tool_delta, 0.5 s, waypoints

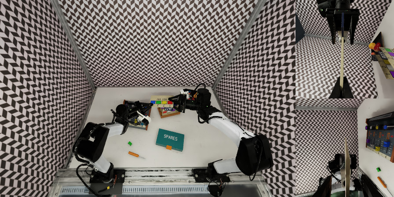R 139 601 470, -93 19 32, 19 98 -5, 46. L 20 623 461, 92 -14 36, 17 98 -6, 4. Camera 879, 0 77 64, 100 0 0

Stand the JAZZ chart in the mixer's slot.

R501499500500500501455 L500498500500500500496
